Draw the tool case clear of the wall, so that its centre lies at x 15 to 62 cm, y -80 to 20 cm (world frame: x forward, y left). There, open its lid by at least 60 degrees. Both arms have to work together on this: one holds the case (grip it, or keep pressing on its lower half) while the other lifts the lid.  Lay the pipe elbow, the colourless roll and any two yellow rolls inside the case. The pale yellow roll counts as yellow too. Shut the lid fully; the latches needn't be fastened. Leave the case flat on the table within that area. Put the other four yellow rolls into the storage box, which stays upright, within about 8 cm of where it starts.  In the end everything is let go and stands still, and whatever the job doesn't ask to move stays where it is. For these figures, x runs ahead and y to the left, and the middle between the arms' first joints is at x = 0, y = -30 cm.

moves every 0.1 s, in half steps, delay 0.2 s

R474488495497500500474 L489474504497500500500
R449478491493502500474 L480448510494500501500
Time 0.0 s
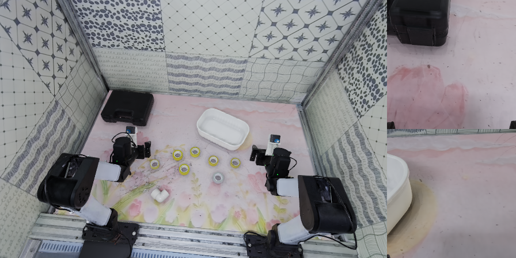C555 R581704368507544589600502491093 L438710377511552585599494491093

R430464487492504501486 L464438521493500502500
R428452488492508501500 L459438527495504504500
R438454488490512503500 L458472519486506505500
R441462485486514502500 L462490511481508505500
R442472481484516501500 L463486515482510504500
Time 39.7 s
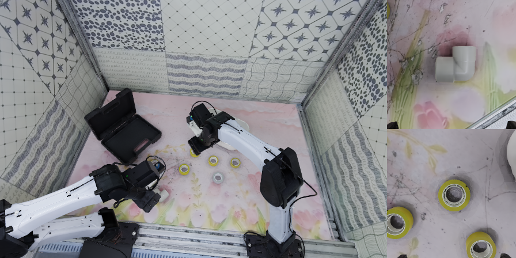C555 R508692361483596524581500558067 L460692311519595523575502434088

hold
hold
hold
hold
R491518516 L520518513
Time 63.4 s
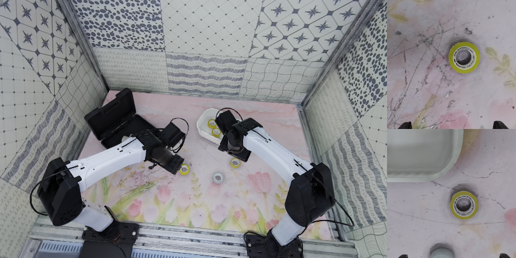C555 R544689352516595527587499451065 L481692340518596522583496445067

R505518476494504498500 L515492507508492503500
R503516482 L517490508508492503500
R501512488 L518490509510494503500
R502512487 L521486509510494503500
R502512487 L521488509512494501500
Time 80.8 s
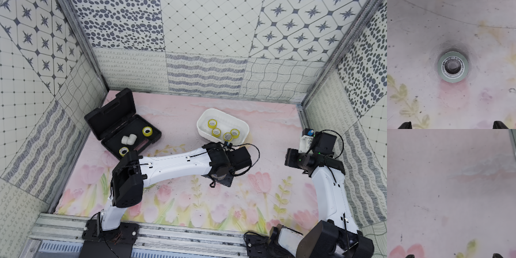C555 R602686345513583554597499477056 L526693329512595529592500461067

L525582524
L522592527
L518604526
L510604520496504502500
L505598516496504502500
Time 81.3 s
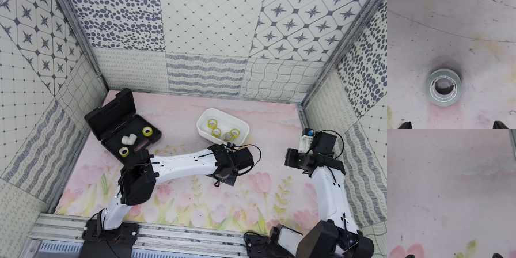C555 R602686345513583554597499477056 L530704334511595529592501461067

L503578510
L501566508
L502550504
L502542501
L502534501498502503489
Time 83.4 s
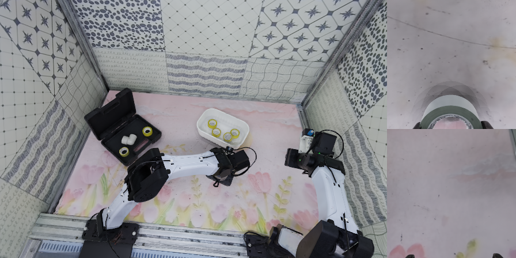C555 R602686345513583554597500477056 L531710336510596527591502460046

L488450493
L492462494
L500462497
L504462498503500492490
L506462499503500492490
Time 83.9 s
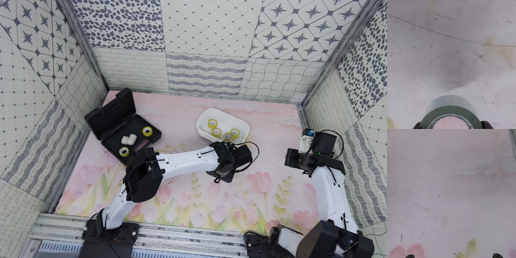C555 R602686345513583554597500477056 L529705336508596526591503460046

L507468500503500492490
L506480502
hold
L500506500
L498508499
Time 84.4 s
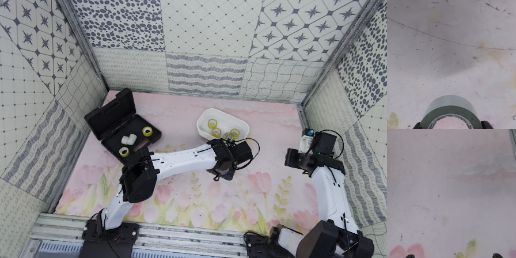C555 R602686345513583554597500477056 L530700336512595527592500460046

L500508500
L500508500
L500508500
L500508500
L500506500
L500506500
L500506500
L476502515
L452496526
L432490536500498500490
L425472549
L431460551503498492490
L436464547503502492490
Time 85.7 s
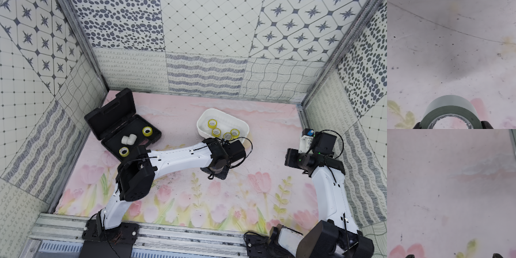C555 R602686345513583554597500477056 L520702340507596526592504462046

L436476542502504494490
L433482539501504496490
L431484541501504496490
L433484542501504496490
L436486542502506494490
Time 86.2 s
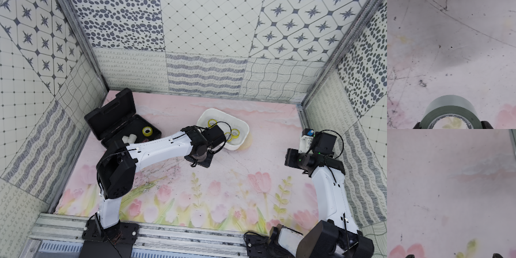C555 R602686345513583554597500477056 L505698350508596527593503464046

L434488540502506494490
L434490540502506494490
L436488542502506494490
L436488542502506494490
L436490542502506494490
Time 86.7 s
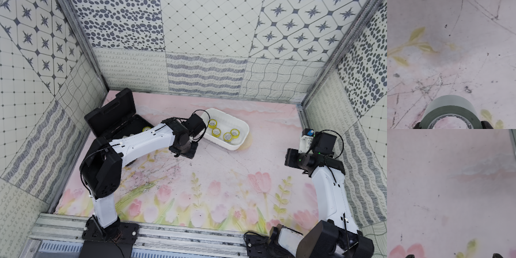C555 R602686345513583554597500477056 L490697359508596527594502466046

L434490540504506495490
L435490539504506495490
L435490539504506495490
L437490540504506495490
L434490540504508495490
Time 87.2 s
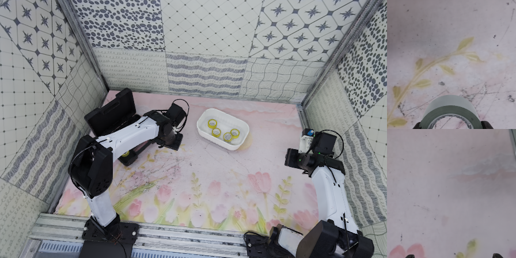C555 R602686345513583554597500477056 L475697367508596526595502467046

L435492539504508495490
L435492539504508495490
L437492540504508495490
L439494541504508495490
L439498544504506495490
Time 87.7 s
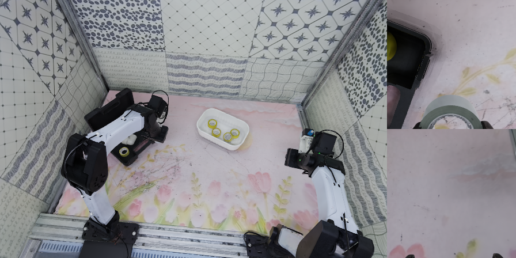C555 R602686345513583554597500477056 L460697376507596527595502469046

L441502548504506495490
L443510552504506495490
L443520552501508496490
L443524552501508496490
L443526552504508495490
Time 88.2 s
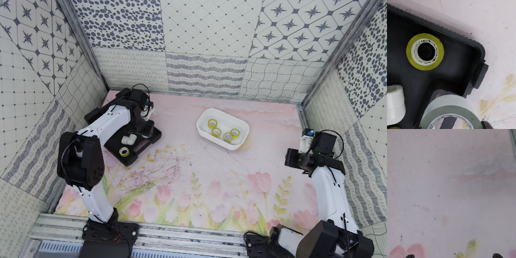C555 R602686345513583554597500477056 L445698383507596527595501470046

L444528550504506495490
L451536548504506495490
L460542545504506495490
L476536535504508495490
L491536526506508495490
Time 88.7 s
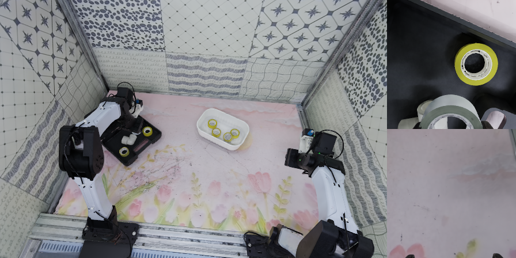C555 R602686345513583554597500477056 L432705391507596525596501471046

L499532522506506495490
L502536517506506495490
L500542507501504496490
L499544504
L499538502
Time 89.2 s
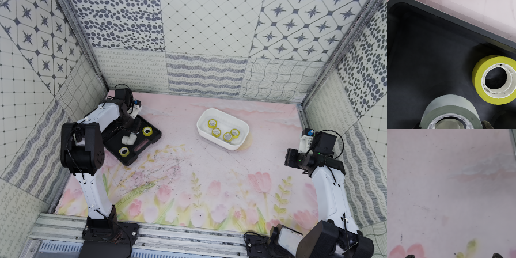C555 R602686345513583554597500477056 L430709394508596528595501469046

L498544499
L498550493495502496490
L499544494
L498534499
L500526503
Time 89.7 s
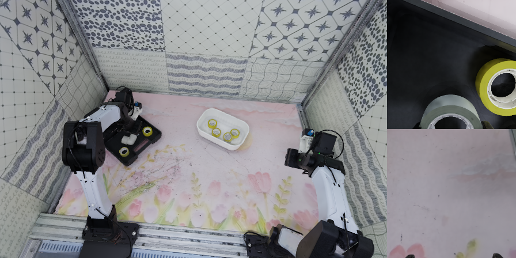C555 R602686345513583554597500477056 L430714394508596527595501468046

L502522501
L501520498
L502520497
L502518497
L501518496
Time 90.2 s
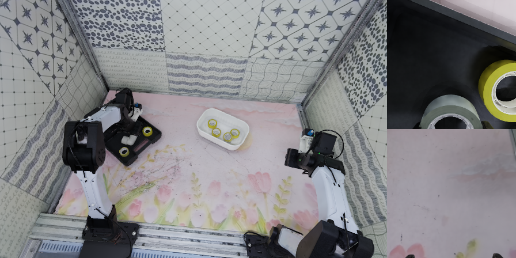C555 R602686345513583554597500477056 L430715395508596528595501468046

L501516496
L501510498
L500504500
hold
hold
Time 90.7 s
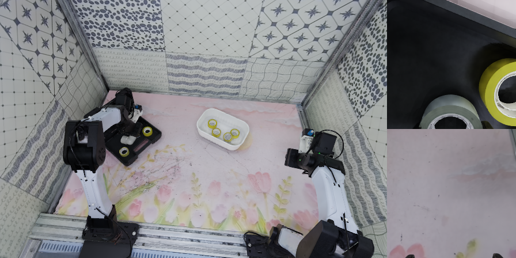C555 R602686345513583554597500477056 L430717394510596527595500468046

hold
hold
hold
L500500500500500500514
L500500500500500500511
L500500500500500500508
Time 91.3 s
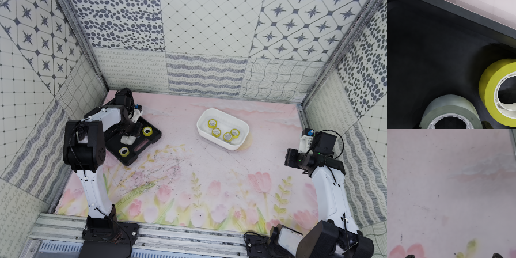C555 R602686345513583554597500477056 L430717394510596527595499467048

hold
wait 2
L501454498
L502408497
L520392480502494501500
L538386463507490500500
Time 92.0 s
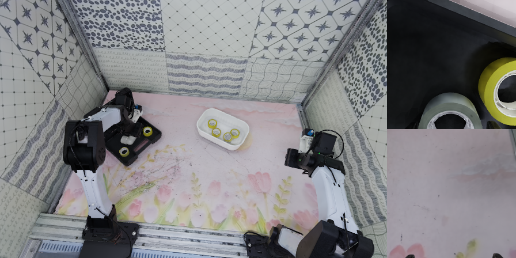C555 R602686345513583554597500477056 L430716393510596525595499467057

L552408439507486500500
L560436428503486502500
L554456426502480504537
L544460428504474505537
L521440436509462504520
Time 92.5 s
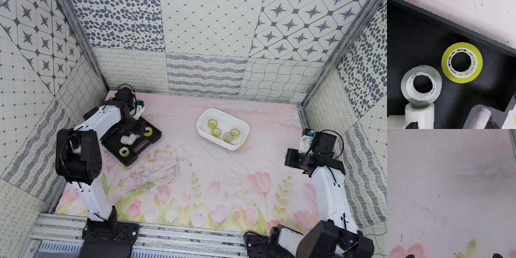C555 R602686345513583554597500477055 L439702385510595529596498471073

L500418444514452505500
L465404463518444506500
L441404475517440508500
L423410482514438508500
L416408489512438507500
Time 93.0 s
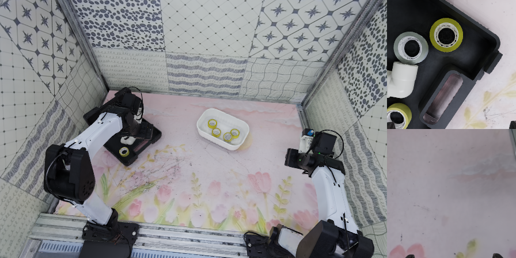C555 R602686345513583554597500477055 L441690375502593536600500494093

L407398497517438508500
L406392494520438507500
L407392490520440507500
L408394488517440508500
L407398490517440508500
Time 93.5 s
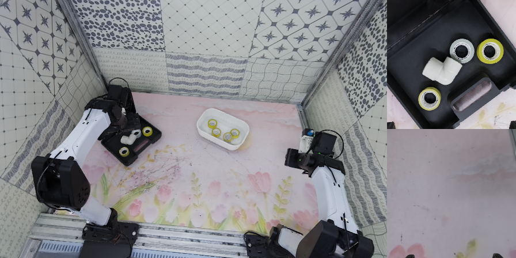C555 R602686345513583554597500477055 L426676376487591540596501529093

L408404493514442508500
L410422499508446509500
L413440509504450508500
L418460518500456507500
L422468523500460507500
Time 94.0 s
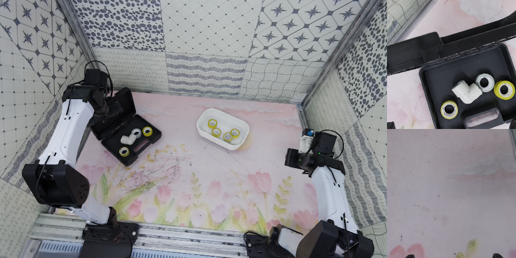C555 R602686345513583554597500477055 L410659379472586542581498558093

L445474513500472507500
L450478512498476506500
L454482510496478505500
L452482516496478505500
L464490505496484505500
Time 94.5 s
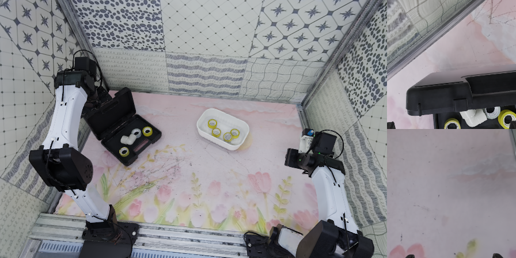C555 R602686345513583554597500477055 L399657386466587536570498571093

L475500496493488502500
L482504491493492500500
L482504497496492499500
L485508496494494498500
L488506499495496496500
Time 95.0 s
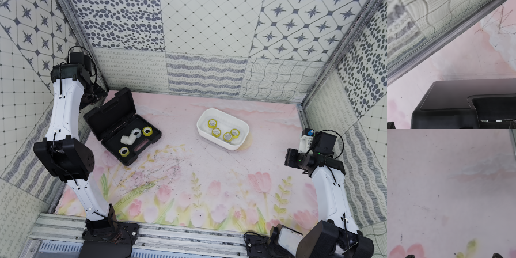C555 R602686345513583554597500477055 L394659388465588531566500575093

L492504501497496498500
L493504500497496498500
L494502498
L494496498
L495492496
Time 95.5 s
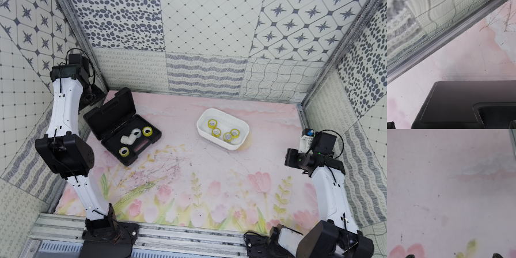C555 R602686345513583554597500477055 L392663389467590527565500576093

L497490498
L497488498
L497488498
L498488496
L498492496
L498494496
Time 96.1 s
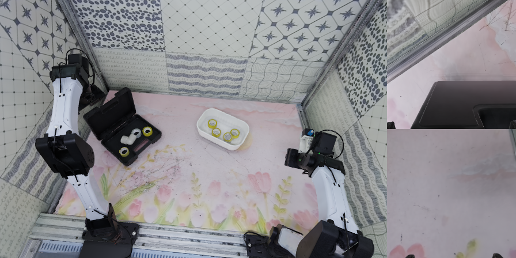C555 R602686345513583554597500477055 L392662389468591528565500576093

L498494496
L497496498
hold
hold
hold
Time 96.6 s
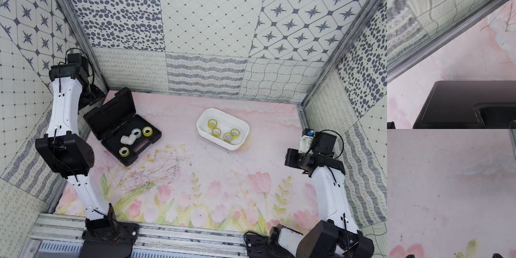C555 R602686345513583554597500477055 L392662389467590527564500577093

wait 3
L500512500496500495500
L499526502495500494500
L504536498492500491500
L506546495490500487500
L517542488488500483500
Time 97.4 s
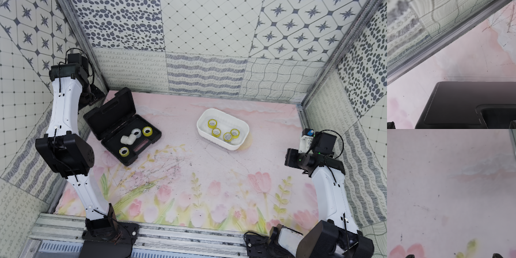C555 R602686345513583554597500477055 L391662388466590526564501577093

L525534484488500483500
L524524485491500486500
L526522482491500486500
L529520482490500487500
L530518480492502487500
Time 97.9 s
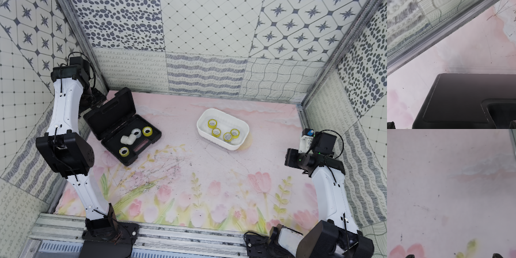C555 R602686345513583554597500477055 L393666386471593521563502578093

L530516477491502488500
L533514477491504488500
L534504478497504490500
L534500478499504492500
L530496480500504493500
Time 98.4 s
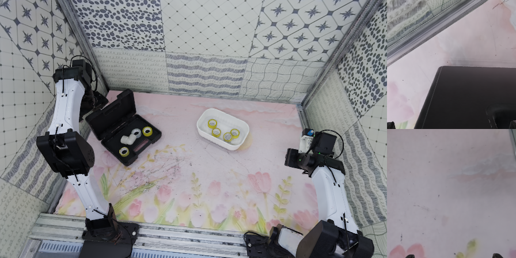C555 R602686345513583554597500477055 L395669384473595517562504578093

L523490490502502494495
L518490493502502494495
L516490492502502494495
L515490494502502494495
L515490494502502494495
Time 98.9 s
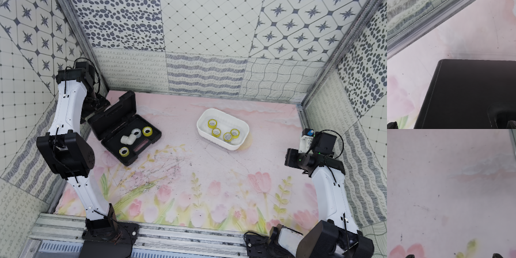C555 R602686345513583554597500477055 L397670383474595516562504578088

L513490492504502495495
L510490493502502497495
L506494495501502498495
L501502498498500499495
L499506502498500499495
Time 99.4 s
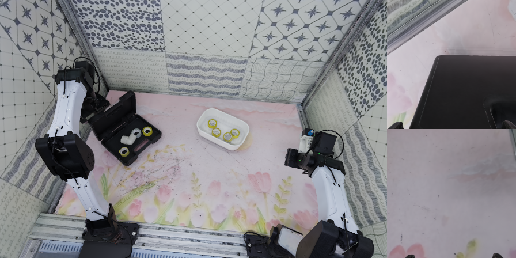C555 R602686345513583554597500477055 L399668382476595518563501577079

L497506500499500502495
L494504501499500502495
L494504498499500502495
L494504498499500502495
L496504499499500502495
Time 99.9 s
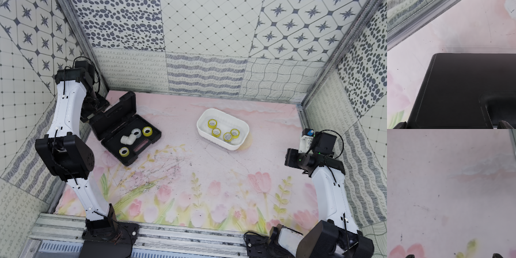C555 R602686345513583554597500477055 L400668382477596519564500577074

L497504500499500502508
L497504500
L497504500
L497504500
L497504500
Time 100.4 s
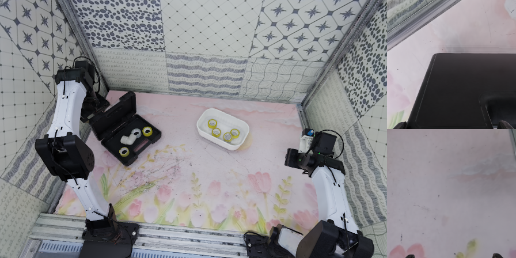C555 R602686345513583554597500477055 L400668382477596519564500577074

L497504500
L497504500
L497504500
L497504500
L497504500
L497504500
L497504500
L497504500
L517510485508500513500
L535518471518500526500
L547524458526498535500
L550528458527496538500
L543528467531494539500
L539528472535492539500
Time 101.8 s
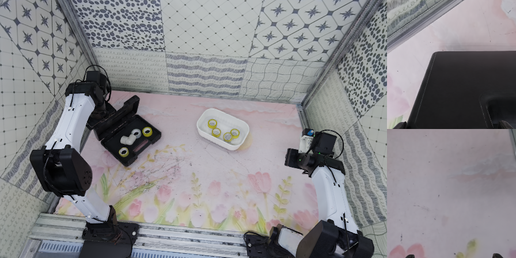C555 R602686345513583554597500477055 L408672375464588530566502575074

L535528474540490540500
L533526477543490540500
L530526480539490532500
L529526482532490524500
L528530483523490513500
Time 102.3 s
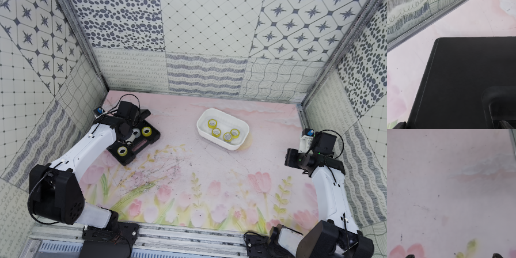C555 R602686345513583554597500477055 L418683366445571544566505575074

L529538482518492506500
L529550482512494501500
L531562483510494497500
L528568486506496495500
L526572489505496494500
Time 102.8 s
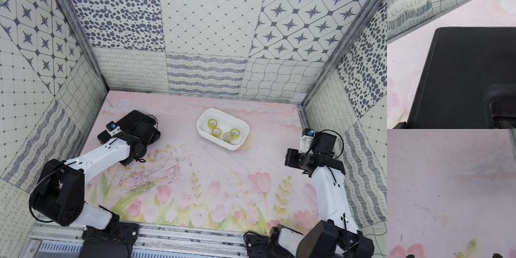C555 R602686345513583554597500477055 L423694361438562548564505577074

L519558495505496494500
L516544499504498495500
L512528504505498496500
L512522504505498496500
L509512504504498495519
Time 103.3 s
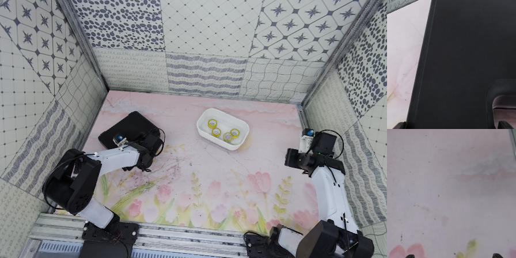C555 R602686345513583554597500477055 L426706358438562548563504577075

L508506506504498495519
L508502506502498494512
L510498507502500494500
L511498506502500494500
L511498506502500494500
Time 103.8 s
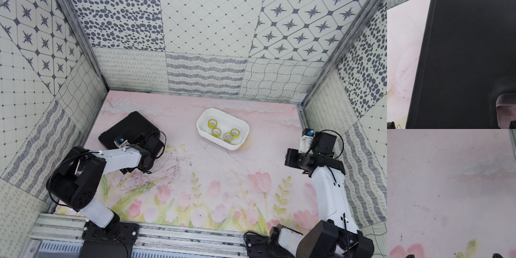C555 R602686345513583554597500477055 L425708358437561548563505578093

L531476489500500493500
L552454472500500490500
L567430458494500485500
L560418448487496478500
L546412440478492473500
L539414432470492470500
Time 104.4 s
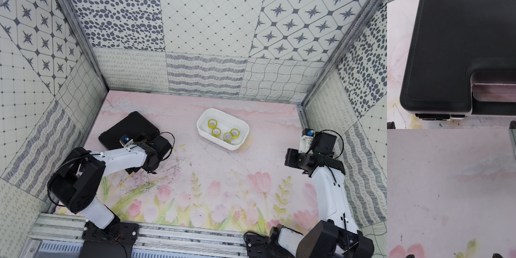C555 R602686345513583554597500477055 L436700356442564550565500576093

L520444440473494479500
L505472451478496489500
L493494462482496497500
L497496475490498497500
L501494483494500498500
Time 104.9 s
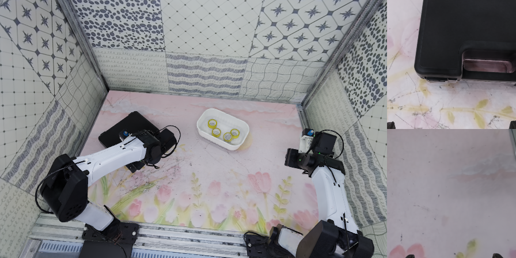C555 R602686345513583554597500477055 L441690349449575541563501577093

L501492488
L503492492
L502490497
L503492500
L502494501
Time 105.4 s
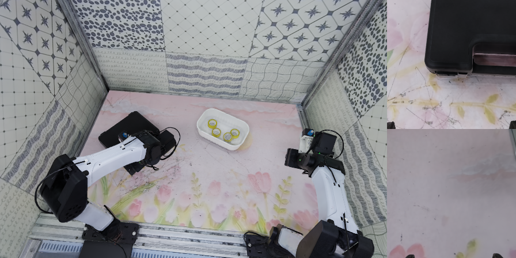C555 R602686345513583554597500477055 L441690347449577539563503578093

hold
hold
hold
hold
hold
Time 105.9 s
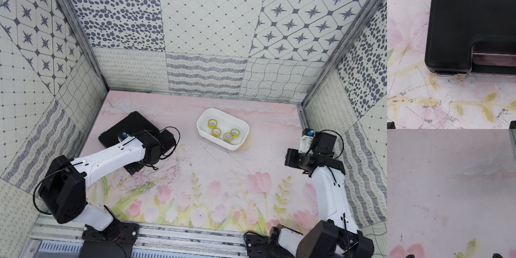C555 R602686345513583554597500477055 L441689347449577539563502578093

hold
hold
hold
hold
hold
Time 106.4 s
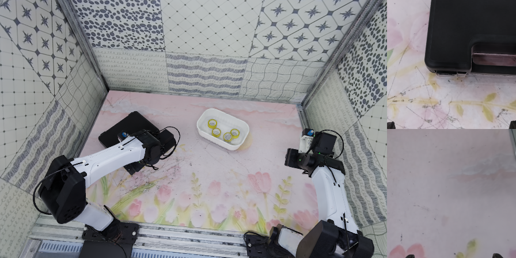C555 R602686345513583554597500477055 L441689347449577539563502578093

hold
hold
hold
hold
